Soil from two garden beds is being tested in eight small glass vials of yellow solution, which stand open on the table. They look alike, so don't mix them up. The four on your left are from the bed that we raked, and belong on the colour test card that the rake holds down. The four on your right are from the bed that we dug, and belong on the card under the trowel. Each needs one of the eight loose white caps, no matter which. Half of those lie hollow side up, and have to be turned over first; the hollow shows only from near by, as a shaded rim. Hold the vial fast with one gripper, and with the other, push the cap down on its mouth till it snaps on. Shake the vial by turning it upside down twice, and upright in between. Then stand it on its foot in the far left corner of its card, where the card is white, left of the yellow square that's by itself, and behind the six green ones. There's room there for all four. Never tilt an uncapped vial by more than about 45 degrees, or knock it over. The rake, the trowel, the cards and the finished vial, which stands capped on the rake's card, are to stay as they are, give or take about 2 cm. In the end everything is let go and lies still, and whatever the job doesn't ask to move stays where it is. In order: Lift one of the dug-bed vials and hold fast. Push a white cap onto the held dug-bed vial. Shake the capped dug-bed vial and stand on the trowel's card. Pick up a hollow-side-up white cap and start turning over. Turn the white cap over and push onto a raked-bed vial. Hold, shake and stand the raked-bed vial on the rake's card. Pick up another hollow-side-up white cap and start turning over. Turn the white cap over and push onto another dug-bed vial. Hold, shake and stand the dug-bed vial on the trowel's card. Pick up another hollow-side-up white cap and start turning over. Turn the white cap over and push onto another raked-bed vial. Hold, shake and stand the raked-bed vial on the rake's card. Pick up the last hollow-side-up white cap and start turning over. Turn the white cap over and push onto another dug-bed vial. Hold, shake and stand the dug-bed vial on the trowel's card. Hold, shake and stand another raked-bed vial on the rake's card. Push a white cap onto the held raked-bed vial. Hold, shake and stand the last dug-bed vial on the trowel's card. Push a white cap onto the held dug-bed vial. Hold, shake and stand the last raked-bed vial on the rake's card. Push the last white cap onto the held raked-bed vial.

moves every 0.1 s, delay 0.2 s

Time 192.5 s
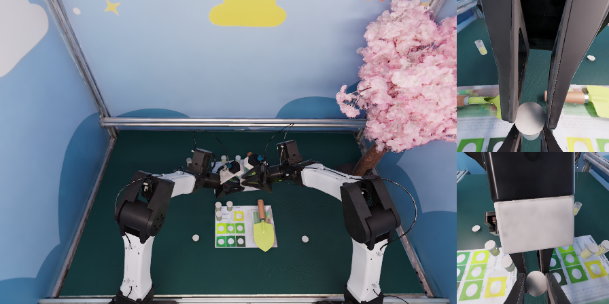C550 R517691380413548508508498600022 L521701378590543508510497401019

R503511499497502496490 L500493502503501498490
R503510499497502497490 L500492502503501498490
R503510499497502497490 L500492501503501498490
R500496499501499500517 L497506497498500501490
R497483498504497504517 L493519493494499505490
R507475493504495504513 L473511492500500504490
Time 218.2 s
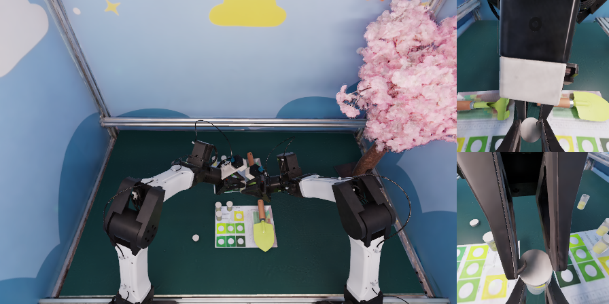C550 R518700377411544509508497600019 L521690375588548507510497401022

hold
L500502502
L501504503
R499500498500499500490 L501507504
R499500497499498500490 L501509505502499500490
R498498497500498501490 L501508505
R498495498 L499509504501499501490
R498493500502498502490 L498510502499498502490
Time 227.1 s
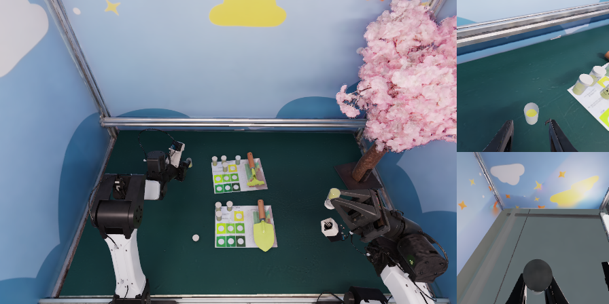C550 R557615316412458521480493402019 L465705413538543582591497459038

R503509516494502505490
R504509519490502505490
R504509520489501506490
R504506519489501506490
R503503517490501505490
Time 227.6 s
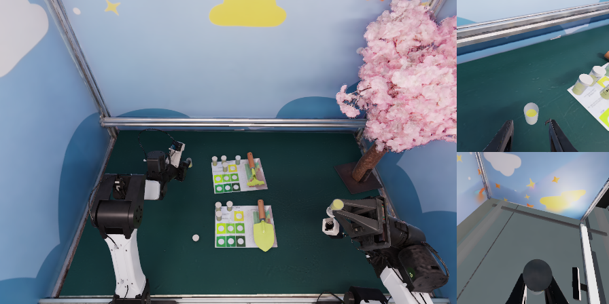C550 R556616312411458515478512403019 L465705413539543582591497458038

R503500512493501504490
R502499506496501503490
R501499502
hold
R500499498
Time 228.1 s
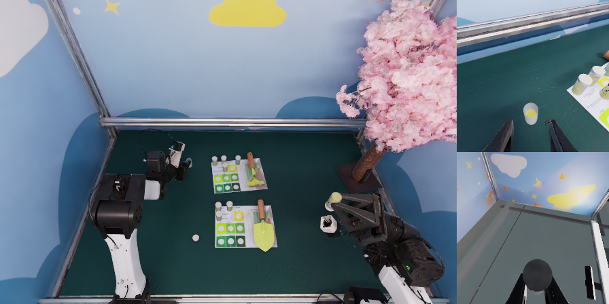C550 R557617317413455521475502403019 L465705413539543581591497458038

R499499497
R499499497
R499495515483494511490 L501506506502500500500
R499490533464488522490 L503512512504499500500
R498488550447482532490 L505522515503499500500
R498487562437480536490 L505527516
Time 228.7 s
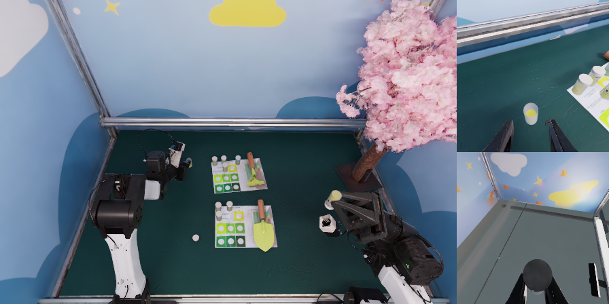C550 R557616318415452521479495402019 L465705414539543582591497458038

R495490565434480538490 L505522514502499500500
R493493564434482540490 L506516513
R488505564433483540490 L505509510502499500500
R483515566432485540490 L504506508
R478528566430488540490 L503502506
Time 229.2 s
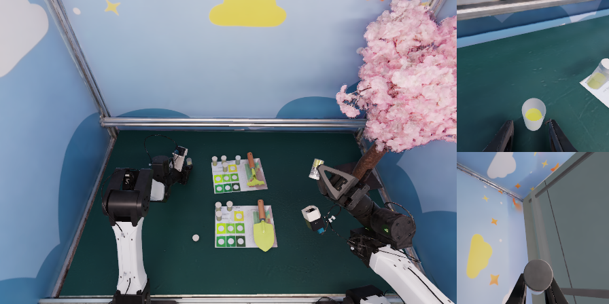C550 R552615338429444542519426435019 L466717418539544581591496458038

R474535563430491540490 L502500505
R468548554431496540490 L502499504
R464559548431500539490 L501499504
R461570536433506537490 L501500503
R462574528436512536490 L501500503
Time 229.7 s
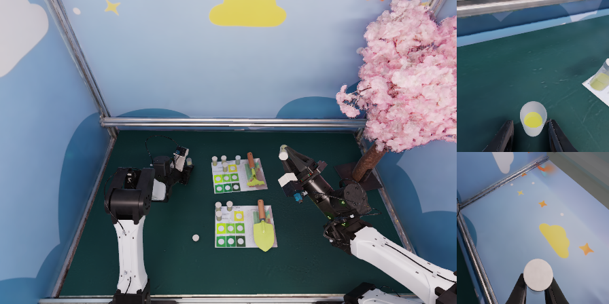C550 R538629361440470575559421516019 L466718419540543581591496458038

R466576513443520533490 L501500502
R469578503448526530490
R474577489457532526490
R477574479464536524490
R480569471474536521490
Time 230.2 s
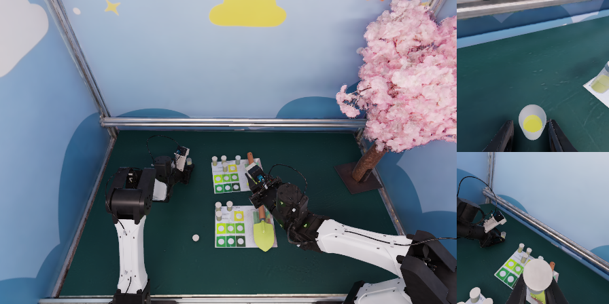C550 R520663366457521588583471548019 L467718419538543582591497459038

R482565468482535519490
R487559482490526515490
R490555497496517513490
R494545510499510511490
R494537516501506511490
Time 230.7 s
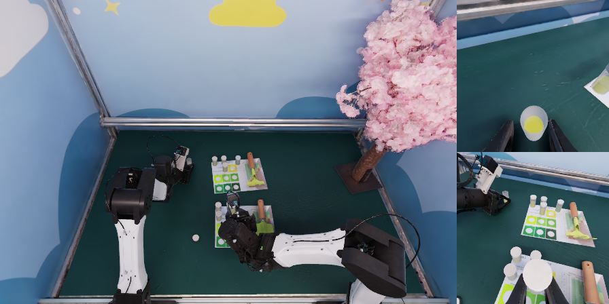C550 R509694353483545588597491523019 L467718420538542582591497459038

R494527516502504510490
R494523515502502510490
R493518512501501509490
R494516510501501508490
R493513508501500507490
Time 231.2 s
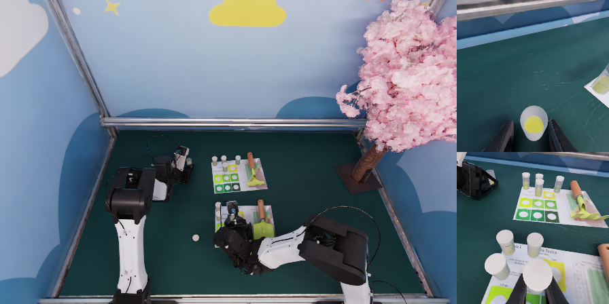C550 R510710357489545589598493516019 L467718420538542582591497459038

R493512506500499506490
R494510505500499506490
R495509505500499506490
R495507504500499505490
R496507504499499504490
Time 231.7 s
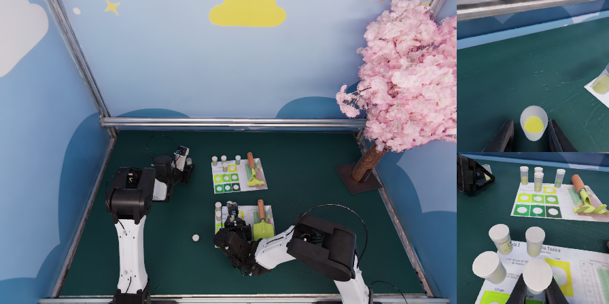C550 R510715358489544589599494515019 L467718420538542582591497459038

R496505503499499504490
R496504503499499504490
R496504503499499504490
R496504503499499504490
R496504503499499504490
R495502502499499503490
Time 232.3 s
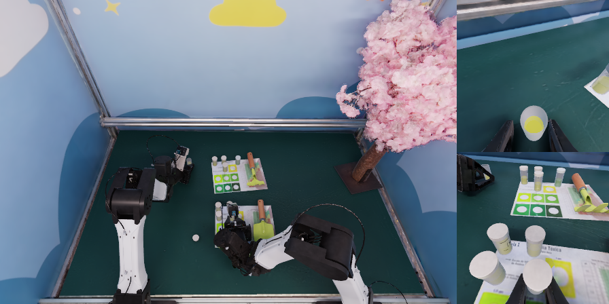C550 R510716358489544589599495515019 L467718420538542582591497459038

R496500500500499503490
R496499500
R497499500
hold
hold
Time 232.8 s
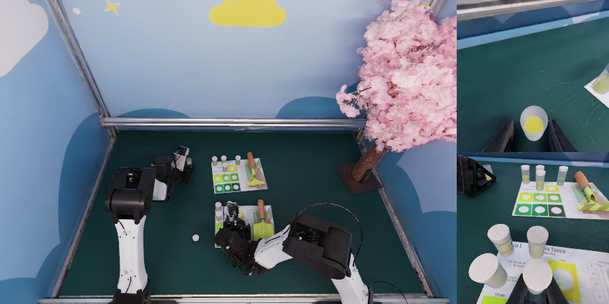C550 R509716359487544589599498515019 L467718420538542582591497459038

hold
hold
R500501500500500499514 L501501499499501500471
R500502499499500499514 L502501499500500500471
R501502498499500499511 L502501499500500500484
R502502497 L502501499499500500491
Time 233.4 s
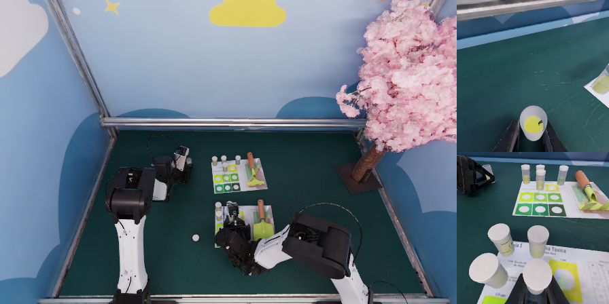C550 R509717359487544589599498515026 L467718420538542582591497459022

R504500491 L502501499500500500491
R506498485 L501501500500500500491
R508494478499500497500
R509487474499500497500
R500469476500496498500
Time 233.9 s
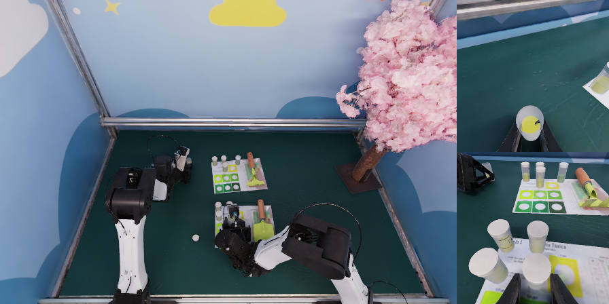C550 R509718357487545588599499516031 L467718419538543582591497459019

R493458479500491499500
R464461473501468499500
R439470463502445498500
R430491459501434496500
R429500459501432497500
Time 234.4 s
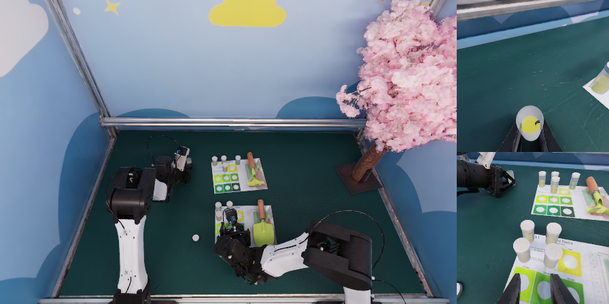C550 R503708348472546584595500531031 L467718419538542582591497459019

R441502470501445499500
R453507480501457499500
R465506490502473500500
R475503498502486501500
R486499500503493502500
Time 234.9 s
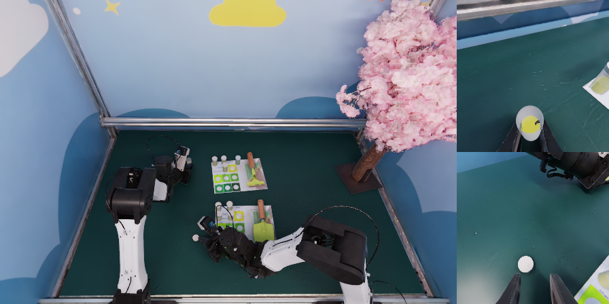C550 R483712339430551550558499582031 L467718420538542582591497459019

R492497501502496502500
R495494501502497502500
R496493501502498502500
R496493501502498502500
R496493501502498502500
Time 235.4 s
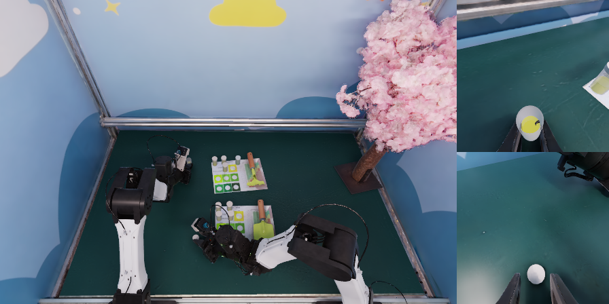C550 R479714339427551545552499585031 L467718420538542582591497459019

R496494501
R497495501
R498496501
hold
hold
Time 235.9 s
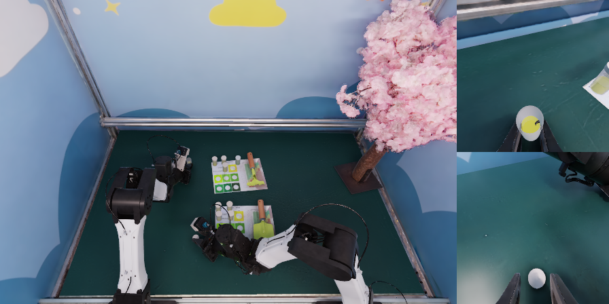C550 R478713339425549545550498586031 L467718420538542582591497459019

hold
R498504502501500501506 L504490496499504500490
R496509503501500502506 L508480493498508501490
R495514503 L526470472499523501490
R497518502500500499500 L543461452500537500490
R498514502 L553459436502547499490
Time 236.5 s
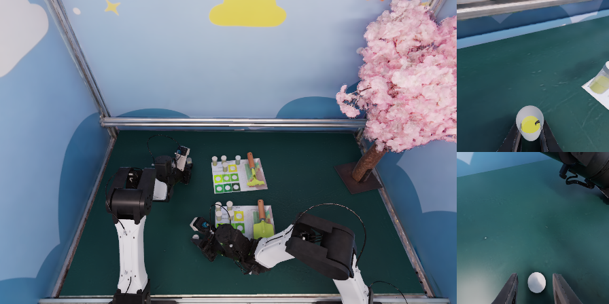C550 R477714339424548545550498586037 L468718419540544580590497457019

R498510501 L557462428503551498490
R499506501 L557471424502551498490
R500505500 L555477421501550498490
R500503500 L549478426501546498490
R500502500 L544474434502542497490
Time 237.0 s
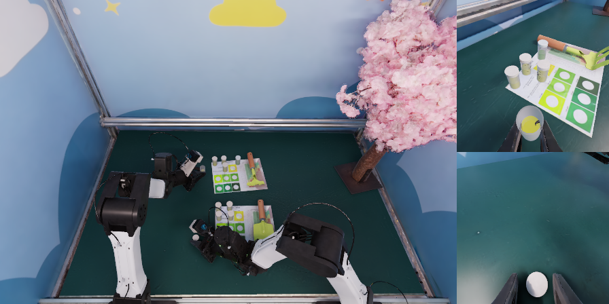C550 R477718340425548545550498587037 L485709399574545550558496419019

R501503500 L535469452504533496490
R501503500 L528466466505526496490
R501503500 L520470476504518496490
R501502500 L515473482503513496490
L509477487502509495490
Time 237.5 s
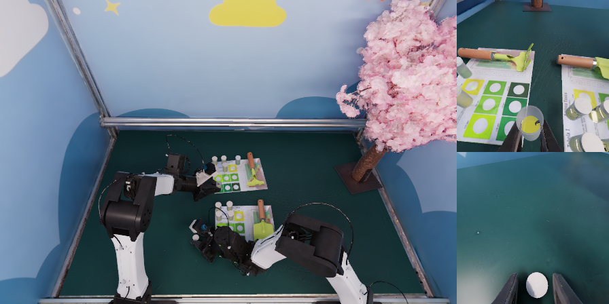C550 R476718340425548545550498587037 L500706380587546516520495402019

L505478490502506495490
L503479493503505495490
L502479495503504495490
L502479495503504495490
L502479495503504495490
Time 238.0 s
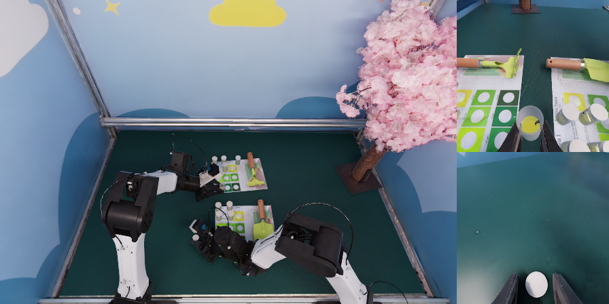C550 R477719340425548545550498586037 L503705378588546510514495401019

L501480497503503496490
L501483498503502497490
L500489500
L500497500
L499502500
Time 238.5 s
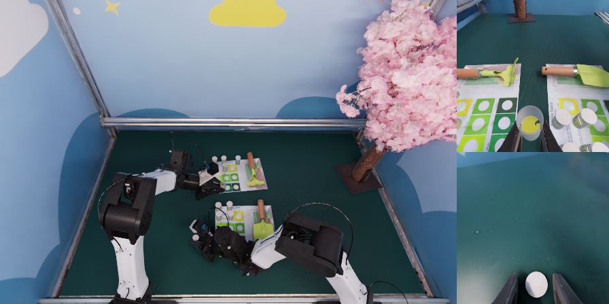C550 R477719340425548545550498586037 L503700376590542508510497401019

L499504500
L499503501
L499503500
L500503500
L500503500
L500503500
L499503501
L499503501
L499503500
L500503500
L500503500
L500503500
L499503501
L499503500
R500501499499500499472 L500503500
R501500499499500499471 L500503500
R501501500499500499484 L500503500
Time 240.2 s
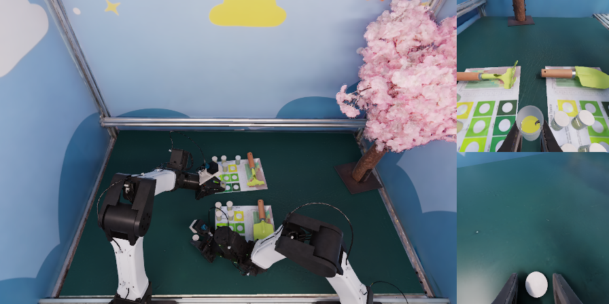C550 R477719340425548545550498586031 L504699376591542507509497400019

R501501500499500499489 L499502500
R501501500499500499489 L500502500
R501501499499500499489 L500502500
hold
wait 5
R502492498499499497490
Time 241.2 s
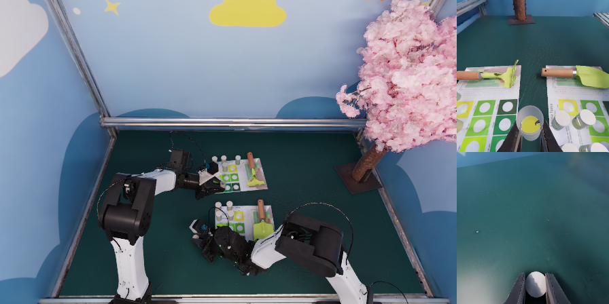C550 R477719340425548545550498587021 L503700376590542508510498400019

R503483497498498496490
R510463500498494496490
R515443505500491500490
R526433515502485504490 L500499503500499500490
R536438519503480506490 L500498506501497500490
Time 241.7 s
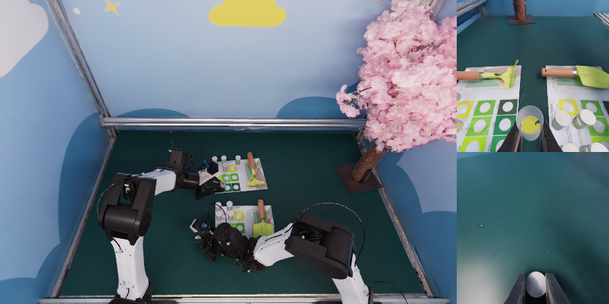C550 R479715340427555541548498588021 L503700376590542508510498400019

R547459522503475503490 L514501509501496500490
R552474521502472502490 L528504512500496499490
R554481519501471501490 L540504509
R554479518500470502490 L546502505499499500490
R551470522502472505490 L538496503500500500490
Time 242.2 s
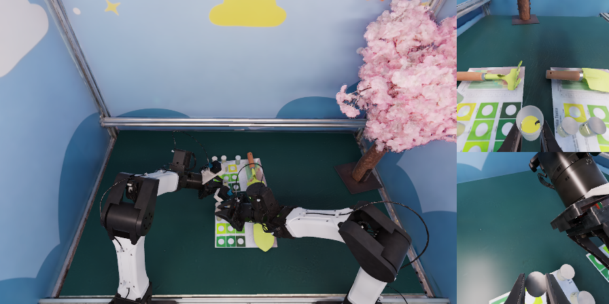C550 R499695355420552528533500594021 L508701378590542510512497401019

R549462527503474507490 L529490504502501499490
R536467538506479506490 L516488508503500499490
R523476547506483505490 L508489509504500499490
R498496537506490504490 L504491509503499499490
R479509524505495503490 L503492508
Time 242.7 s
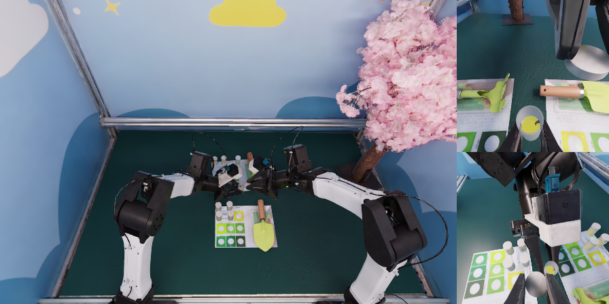C550 R522683374414550514515498599022 L520703376590543506510495401019

R476521501501496502490 L503492507
R479524496499496501490 L503492507503500499490
R488518498 L503493506503500499490
R494514501 L502495504
R494510503 L501498501
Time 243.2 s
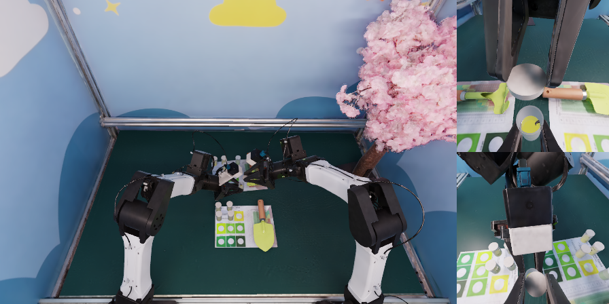C550 R519686380413549509509497600021 L520702378590543507510496401019

R494507503
R494508503
R495507502
R497504501
hold
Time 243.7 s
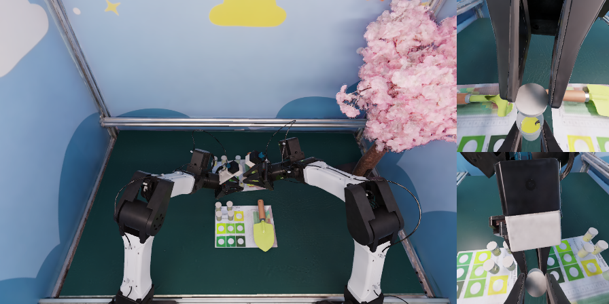C550 R518688380413549509509498600022 L520701378590542508510497401019

hold
hold
hold
hold
R498502498
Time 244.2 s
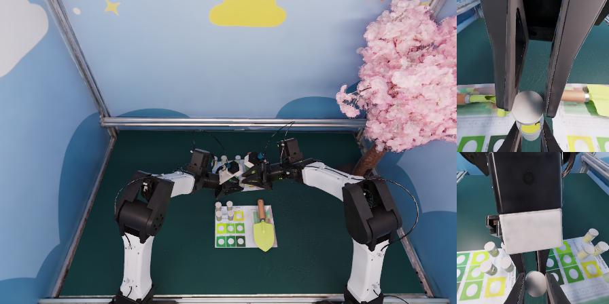C550 R517689381413548509508497600022 L520701378590542508510497401019

R496504498
R495508497 L501500500
R495510498499499501490 L501499500
R498511499499499500490 L502496501501500499490
R500510500498500499490 L502494502502501498490
R503512498496501498490 L501492502503501498490
R505515498495502497490 L501491503503501498490
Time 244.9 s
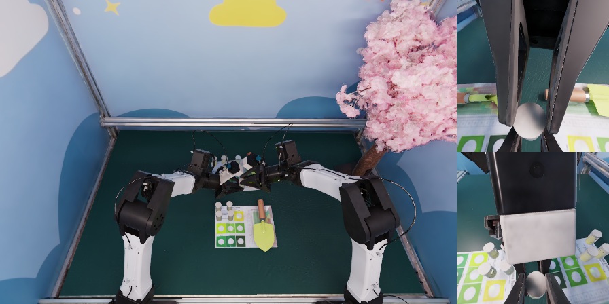C550 R516691380413548509508496600022 L521701378590543508511497401019

R507517499495502496490 L499490504503501498490
R510520499494503495490 L498490505503500498490
R510524498493504493490 L499484506505501496490
R511527496492504492490 L501479506507502495490
R512533493490504490490 L503472506509503493490
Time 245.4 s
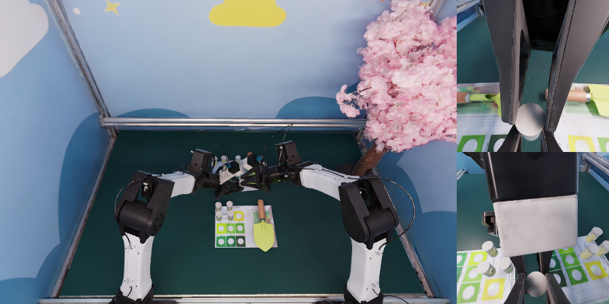C550 R516692381413548509508497600022 L520701379590543509511497401019

R514539492488505489490 L505466506511504492490
R513537492488505489490 L505467506510504492490
R513536492489504490490 L504467506510504492490
R509523495492503493490 L502479505507502495490
R506511499496502497490 L499492503503501498490
R506511498496502497490 L499492503503501498490
R507513498496502496490 L499491503503501498490
R506513498496502496490 L499491503503501498490
R506513498496502496490 L499491503503501498490
R506513498496502496490 L499491503503501498490
R506513498496502496490 L499491503503501498490
R506512498496502496490 L500491503503501498490
R505512497496502496490 L500491503502500498490
R504512497496501496490 L500491503502500498490
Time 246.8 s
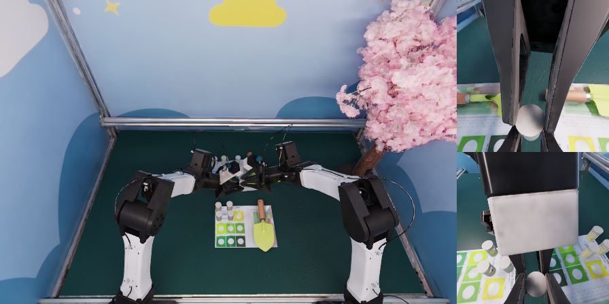C550 R517692381413548509509497600022 L521701378590543509511497401019

R504510497496501497490 L500491503502500498490
R501499497499499500517 L496505499498500501490
R498487497502496503517 L493520494494499505490
R507479492502494504513 L474511493501500503490
R514463491506492506500 L456504488507502502490
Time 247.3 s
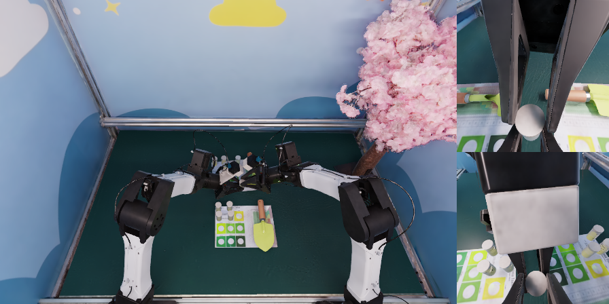C550 R517694380414550508509499600030 L520701379590543509511498401019

R527458491506493507500 L450471494530502500490
R537450494509494509500 L457437496550503498490
R534447498509496508500 L474411490566505498490
R527449500508498506500 L483401486574507499490
R510455502509497507500 L481408478575504502490
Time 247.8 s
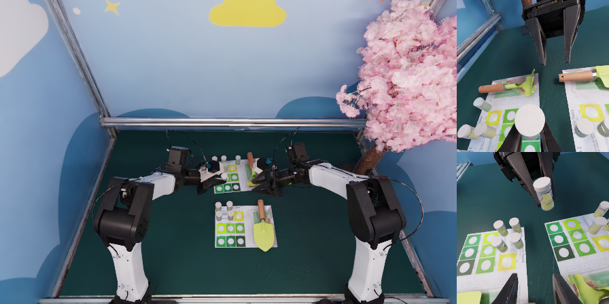C550 R529695378416554505509506599037 L504689381590536524513530405019

R498456507512497508500 L477416473573501503490
R492455509514496509500 L475424463572497505490
R492455511515496509500 L477426456573495506490
R492455510515496509500 L478432446573492507490
R492455510515497509500 L479436440573491508490
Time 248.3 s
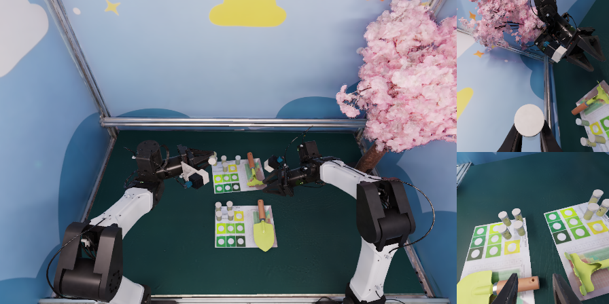C550 R536694376417556504511510599037 L495650371592503540509596473019

R492456510514497509500 L480447433572488508490
R492456510514497509500 L482454429571487508490
R492459510513497509500 L485468425569485508490
R494471507510497507500 L487476424567484507490
R496487503505498504500 L489487426563483506490
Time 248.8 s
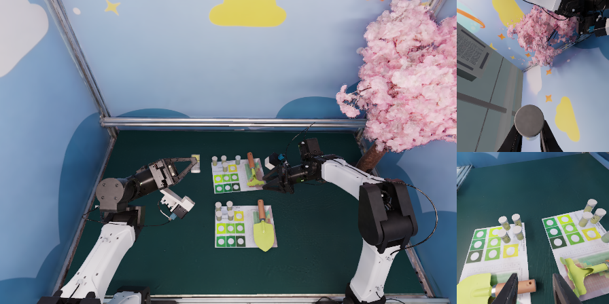C550 R535688378415553507510504599037 L487623345590473534497574567019

L490493429560483504490
R499503503500501500500 L492501462534488500490
R500503506501502499500 L494505492510494497490
R512503507501510500500 L494516536468501490490
R524503506501518500500 L493526562438505485490
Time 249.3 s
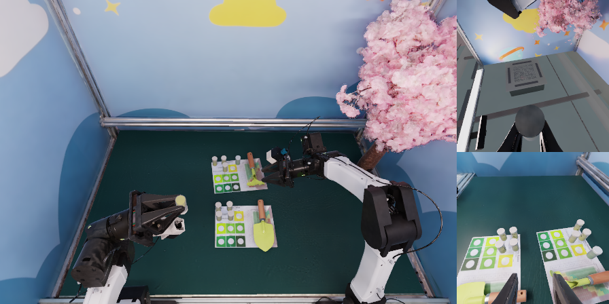C550 R534681379412547509508496600037 L483614314590460519479497598019

R547506494499530500500 L492537575419507481490
R566505489499539499500 L492545580410507478490
R577507483498543498500 L493552575408505476490
R579510481497544498500 L493557568408503476490
R575514479496542498500 L494564559408500475490
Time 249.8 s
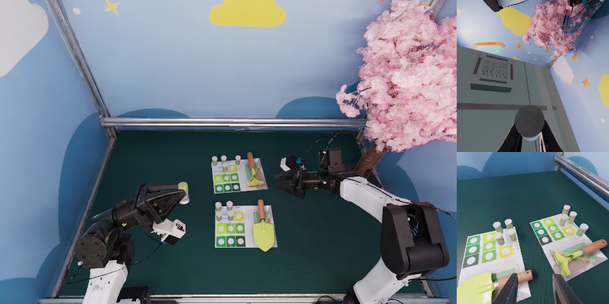C550 R548682373417546530533497595037 L483622327589469533487553584019

R572518476494540498500 L494571553408498476490
R559516481495532498500 L496579543407496477490
R548515486496526498500 L497584533407494478490
R534515491496519499500 L498587520407492479490
R525516492495515499500 L499589509407490480490
